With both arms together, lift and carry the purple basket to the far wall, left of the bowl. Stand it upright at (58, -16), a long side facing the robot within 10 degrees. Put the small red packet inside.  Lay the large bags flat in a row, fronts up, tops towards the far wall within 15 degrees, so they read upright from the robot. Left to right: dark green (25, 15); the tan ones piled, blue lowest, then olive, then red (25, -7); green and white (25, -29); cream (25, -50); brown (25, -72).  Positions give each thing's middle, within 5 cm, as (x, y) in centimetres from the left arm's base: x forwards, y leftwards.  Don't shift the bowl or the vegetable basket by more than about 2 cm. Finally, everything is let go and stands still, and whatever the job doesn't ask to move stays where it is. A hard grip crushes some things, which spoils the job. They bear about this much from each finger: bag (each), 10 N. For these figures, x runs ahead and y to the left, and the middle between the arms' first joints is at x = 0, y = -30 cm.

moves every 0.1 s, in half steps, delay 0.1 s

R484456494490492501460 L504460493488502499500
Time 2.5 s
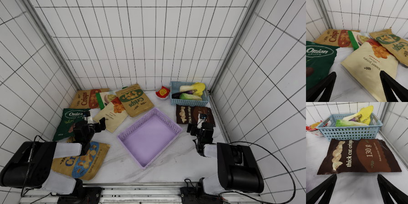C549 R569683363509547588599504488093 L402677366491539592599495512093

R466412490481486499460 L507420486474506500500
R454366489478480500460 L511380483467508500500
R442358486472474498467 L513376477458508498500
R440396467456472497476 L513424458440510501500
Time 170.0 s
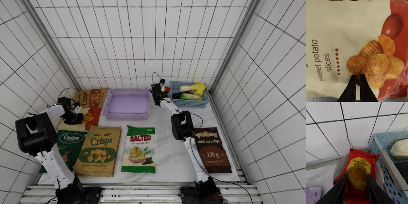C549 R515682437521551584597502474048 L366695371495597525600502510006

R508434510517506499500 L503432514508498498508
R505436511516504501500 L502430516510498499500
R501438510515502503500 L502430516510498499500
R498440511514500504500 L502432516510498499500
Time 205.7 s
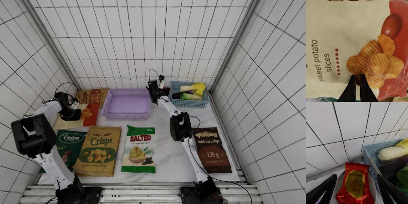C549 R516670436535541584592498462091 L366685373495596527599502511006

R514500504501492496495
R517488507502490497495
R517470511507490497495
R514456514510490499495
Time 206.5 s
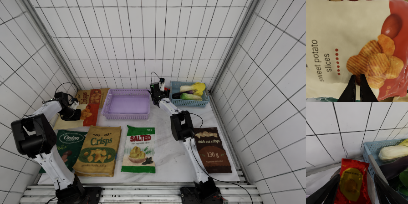C549 R519676436533542585594494466076 L366685373495596527599502511006

R504498508498496503495
R506506506497496505495
R504514505494496506495
R504524505492498504495
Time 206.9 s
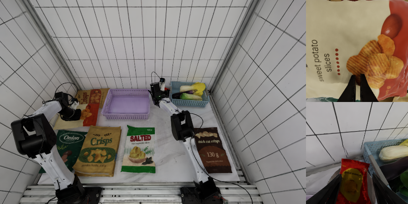C549 R518676436532542585594494467069 L366685373495596527599502511006

R504530505489498505495
R504536505489498505495
R505542503491498503495
R506558499487498501495
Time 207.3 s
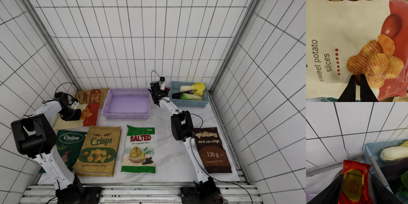C549 R518674437531543585595496468063 L366685373495596527599502511006

R506562499486498503495
R507562500486500503495
R507562500484500502495
R507560500487500501495
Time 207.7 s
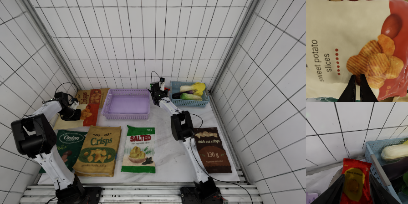C549 R517677436531544584595496468056 L366685373495596527599502511006

R506550502489498502495
R508546503489498502495
R509544501489498502495
R509544501490500501495
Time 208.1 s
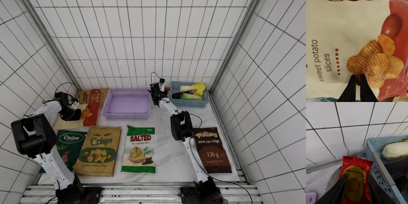C549 R517679436530546583595496468049 L366685373495596527599502511006

R509540501492500502495
R506538502492500502495
R509538501492500502495
R506538502492500502495
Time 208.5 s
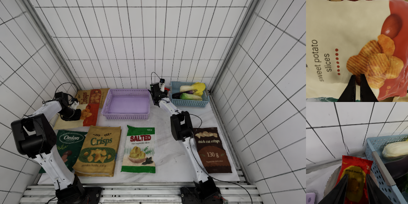C549 R517680436530547583595496468042 L366685373495596527599502511006

R507536500493500500495
R508530498493500500495
R508528496492500497495
R508526496492500497495
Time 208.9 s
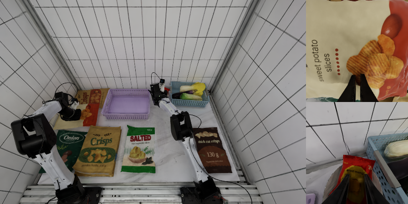C549 R517681437529547583595497468035 L366685373495596527599502511006

R508524496492500497495
R509524494492500497495
R509522494493500496495
R509522494493500496495
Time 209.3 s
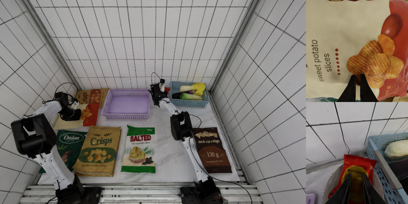C549 R517681437529547583595498469027 L366685373495596527599502511006

R507522493493500496495
R504520493493500496495
R504520493493500496495
R504518493493500496495
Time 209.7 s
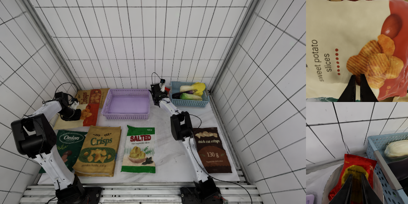C549 R518681437529547583595498468021 L366685373495596527599502511006

R504518493493500496495
R504518493493500496495
R503516495495500497495
R502516494494500498495
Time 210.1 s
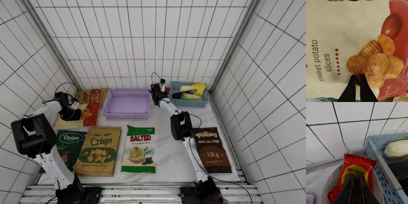C549 R518681437529547583595498468015 L366685373495596527599502511006

R502516494494500498495
R499516494494498498495
R499516494
R498514496
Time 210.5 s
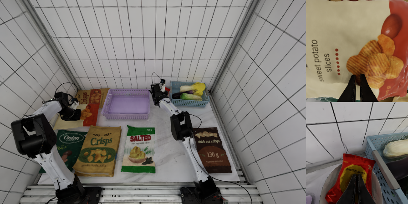C549 R518682437530547583594497467006 L366685373495596527599502511006

R498514496
R498514496
R496514495
R498514496
R496514495
R498514496
R493514496496496499500
R489514495496496499500
R484514494496494499500
R481514492493494500500
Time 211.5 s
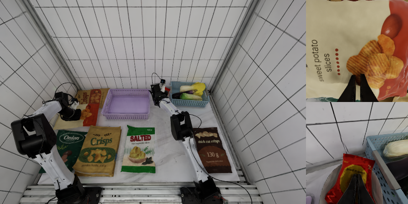C549 R518682437530547583594497467006 L366685373495596527599502511006

R478514493493492500500
R474514492493492500500
R471514493493492500500
R468514491494490498500
R465512491496490499500
R464514493496490499500
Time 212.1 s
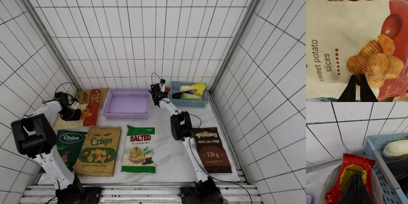C549 R518682437530547583594496468006 L366685373495596527599502511006

R464514493494490501500
R464512493494490501500
R464514493494490501500
R464512493496490502500
R464512493496490502500
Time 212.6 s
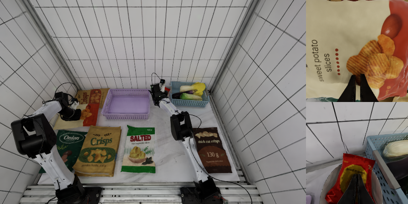C549 R518682437530547583595495468005 L366685373495596527599502511006

R464512493496490502500
R464512493496490502500
R464512493496490502500
R466512494496490502500
R467512495496490502500
R470512495496492502500
R472512496496492502500
R472510496498492503500
R473510497498492503500
R476510496498492503500
R479508498498494503500
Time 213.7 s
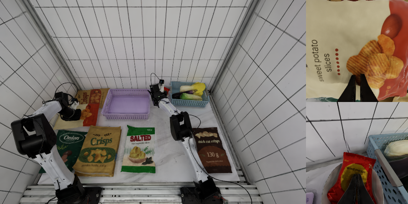C549 R516682436530548583595495469005 L366685373495596527599502511006

R482508498499494502500
R486508500
R488506499
R488506499
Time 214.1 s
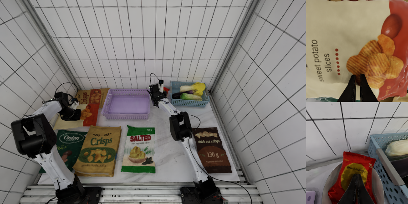C549 R516682436529548583595495470005 L366685373495596527599502511006

R488506499
R488506499
R488506499
R488506499
R488506499
R488506499
R488506499
R490506501
R490506501
R486506500499494502500
R484508499499492502500
R481508499499490502500
R479508498499490504500
R479508498498488503500
R478508497496488502500
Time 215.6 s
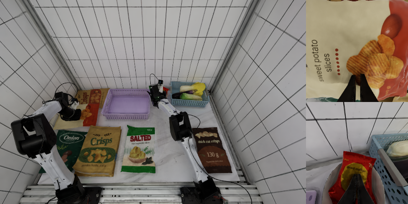C549 R514683437528546584596495471005 L366685373495596527599502511006

R477508495496486502500
R477510495495486504500
R478510493495486504500
R476510493493486503500
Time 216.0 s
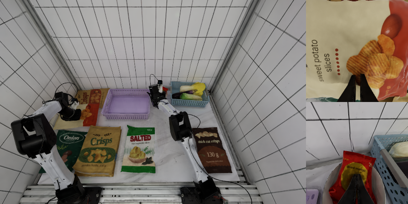C549 R513683437525546585596495474005 L366685373495596527599502511006

R477510492493484503500
R474510492492484502500
R478510490492486502500
R481510492492488502500
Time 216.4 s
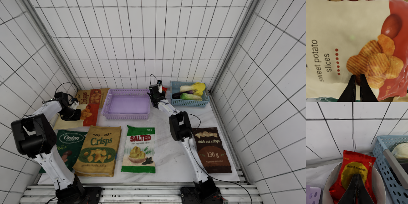C549 R512683437522546586597496477005 L366685373495596527599502511006

R484510492492490502500
R487510491493492503500
R487510491493492503500
R488510489492492502500
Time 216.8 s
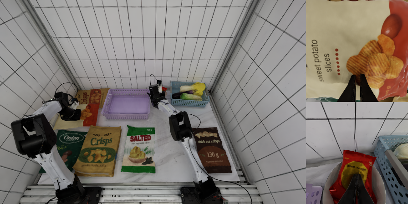C549 R511683437521546586598496478005 L366685373495596527599502511006

R489510491493494500500
R489510491493494500500
R489508491492494502500
R489508491492494502500
R489510491492494502500
R489508491493494500500
R489508491493494500500
R491466492502494504500
R492424494510494507500
R492416494510496507500
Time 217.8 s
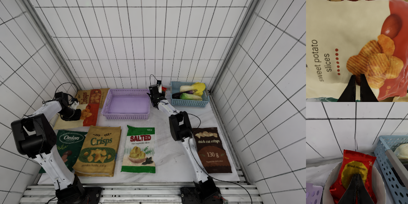C549 R511683437520546586598496480005 L366685373495596527599502511006

R493406500511498505500
R499406504514502504500
R503404507517502504500
R504404508517502504500
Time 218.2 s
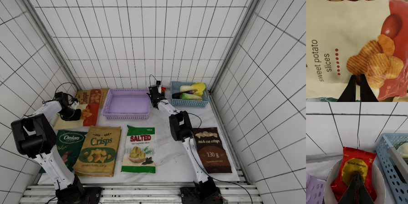C549 R509684435517549585598496482005 L366685373495596527599502511006

R504404508517502504500
R504406508517504504540
R506404509518504505540
R505408511518504505540
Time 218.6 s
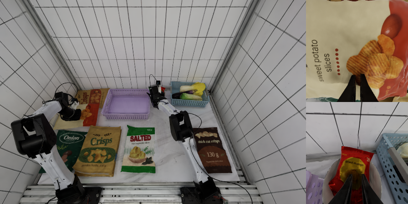C549 R509683434517551585599495484043 L366685373495596527599502511006

R507410514520506506540
R511414517522506507540
R511422519522506507521
R509428518520506506506
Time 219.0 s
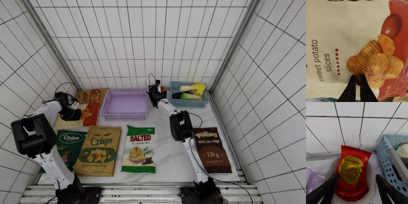C549 R508680434515551585599495485090 L366685373495596527599502511006

R511444517518506505500
R511464512512506503500
R511480509509506501500
R510492507504504501500
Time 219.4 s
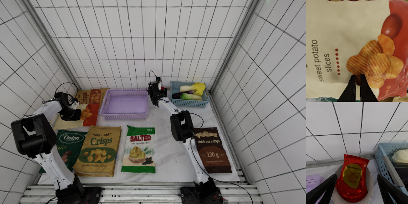C549 R508673436515545588599499484093 L366685373495596527599502511006

R508496506
R507500504
R503504502
R501508498
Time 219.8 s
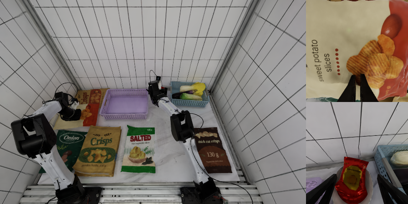C549 R508671436516543589599499483093 L366685373495596527599502511006

R501510498
R501510498
R501510498
R499510497
R499510497
R499510497
R501510498
R501510498
R501500498498500499495
R499488497498500499495
R498486503500496500495
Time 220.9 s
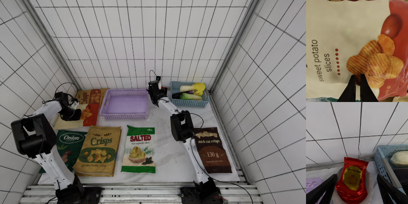C549 R508671436516543589599499483090 L366685373495596527599502511006

R497482508500492500495
R494478513504488501495
R492476516504484501495
R488474518506482502495
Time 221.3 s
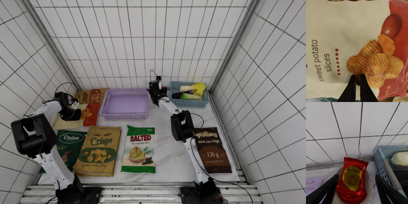C549 R509671437514543589599499485083 L366685373495596527599502511006

R484474521508480503495
R481474521509478504495
R480474520512478503495
R480478520512478503495
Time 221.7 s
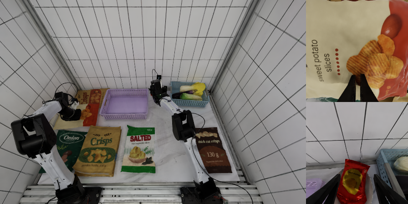C549 R508670439508542590600500492076 L366685373495596527599502511006

R480484520509478504495
R481496518508478503495
R481502518506478502495
R481508518508478503495
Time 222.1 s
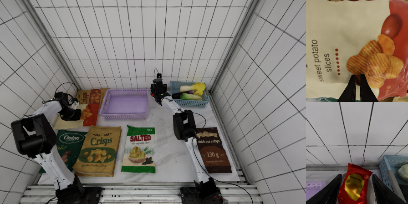C549 R507667442499538593600502500068 L366685373495596527599502511006

R480516520506478502495
R478522519506478502495
R478532519504478501495
R480536516502484501495
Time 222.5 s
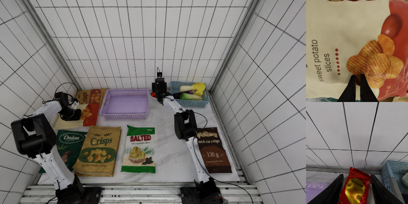C549 R507665444493534594600503507062 L366685373495596527599502511006

R482536512500488500495
R483530508500490500495
R486526507500492500495
R488526507500494500495
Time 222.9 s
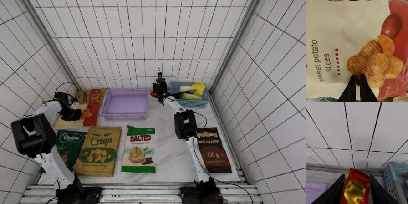C549 R507667445489534594599503510054 L366685373495596527599502511006

R488526507500494500495
R492526504498496499495
R493520503498496499495
R497508501500498500495
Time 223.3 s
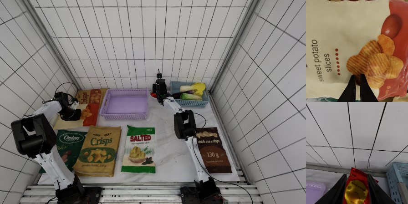C549 R506670445487534593599503512047 L366685373495596527599502511006

R499496502500500500495
R500492500502500501495
R500494500500500500495
R501502498498500499495
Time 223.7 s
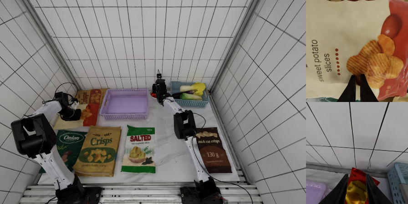C549 R505670446487533593599503513040 L366685373495596527599502511006

R501502498498500499495
R501504498498500499495
R501504498498500499495
R501504498498500499495
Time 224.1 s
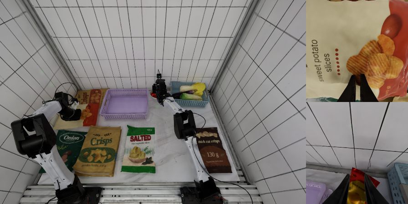C549 R505670446487533593599503513032 L366685373495596527599502511006

R501504498498500499495
R501504498497500501495
R501504498497500501495
R501504498497500501495
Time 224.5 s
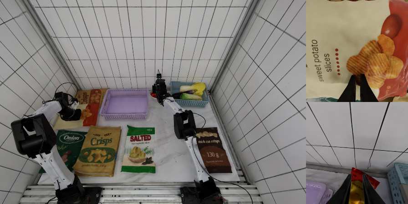C549 R505670446487533593599503513026 L366685373495596527599502511006

R499502497500500500495
R498500499500500500495
hold
hold
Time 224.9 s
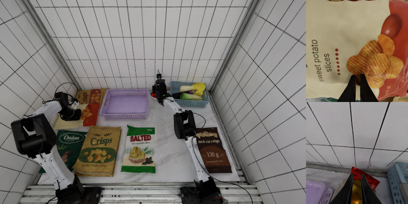C549 R505670446487534593599503513020 L366685373495596527599502511006

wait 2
R498508499497502501500
R497518498496500499500
R498528499493500500500
R500536500491500499500
R500544500488500499500
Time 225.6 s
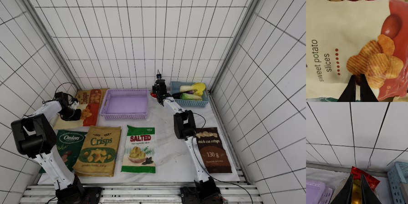C549 R505671445487535593599503513019 L366685373495596527599502511006

R497548501488500499500
R499546502490500501500
R497538501492500502500
R499526502494502501500
